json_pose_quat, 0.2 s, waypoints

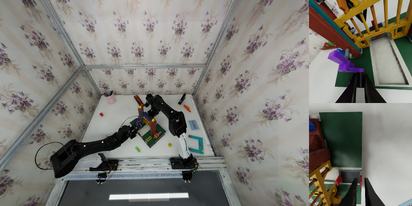R 367 -71 109, 4 7 -100, 66 -75 -3, 12. L 265 77 92, 72 -47 -51, -69 -57 -45, 13. Camera -128 -71 883, 65 -1 -76, -2 -100 0
{"right": {"position": [0.367, -0.071, 0.109], "rotation": [0.028, -0.936, -0.351, -0.029], "gripper": 0.012}, "left": {"position": [0.265, 0.077, 0.092], "rotation": [0.008, 0.735, -0.465, 0.493], "gripper": 0.013}}

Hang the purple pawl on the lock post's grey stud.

{"right": {"position": [0.367, -0.072, 0.110], "rotation": [0.027, -0.936, -0.350, -0.029], "gripper": 0.011}, "left": {"position": [0.267, 0.074, 0.092], "rotation": [0.006, 0.735, -0.464, 0.494], "gripper": 0.000}}
